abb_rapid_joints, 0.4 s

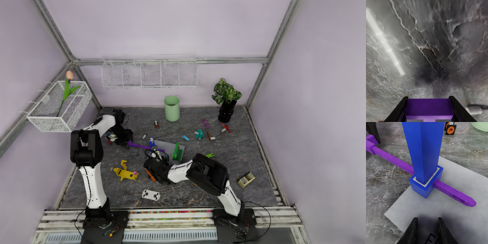R joints 63 120 63 13 33 29, 303 90 25, 77 28 -57, 34 -94 -1, 29. L joints -1 124 96 -65 10 -77, 402 271 32, -6 -19 -98, 97 -23 -2, 50. Camera -117 -55 878, 63 -1 -77, -2 -100 0
T_ROB_R: MoveAbsJ [63.3,119.8,62.9,12.9,33.4,28.8], vmax, fine, tool0;
T_ROB_R: g_MoveTo 28.6;
T_ROB_L: MoveAbsJ [-0.9,124.5,96.3,-64.8,9.9,-76.7], vmax, fine, tool0;
T_ROB_L: g_MoveTo 49.6;

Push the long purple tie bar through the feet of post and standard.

T_ROB_R: MoveAbsJ [63.2,120.2,61.9,11.9,32.7,28.7], vmax, fine, tool0;
T_ROB_R: g_MoveTo 27.5;
T_ROB_L: MoveAbsJ [-5.5,122.9,93.8,-62.8,14.6,-80.7], vmax, fine, tool0;
T_ROB_L: g_MoveTo 39.1;
